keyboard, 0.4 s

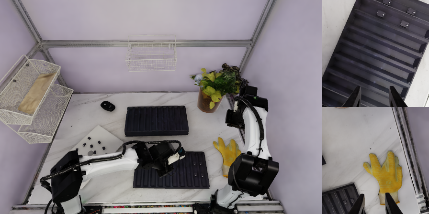R 347 692 459, 8 96 28, 96 0 -28, 27. L 41 812 302, 43 89 17, 36 1 -93, 34. Camera 905, 0 77 63, 100 0 0

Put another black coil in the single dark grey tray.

R> x1 L> a114 f11 w18 k5 q21 j3
